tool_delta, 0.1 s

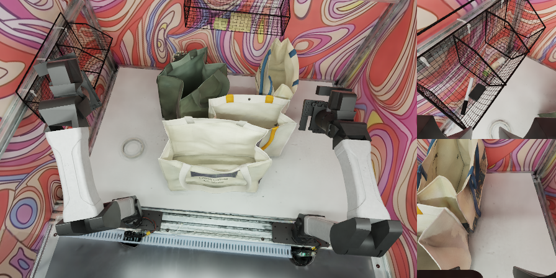R 370 730 456, 7 68 73, 100 0 -9, 73. L -353 593 436, -43 59 69, 86 2 52, 37. Camera 961, 1 88 48, 100 -1 0

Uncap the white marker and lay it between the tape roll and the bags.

R500500500500500500500 L502500501499501500501
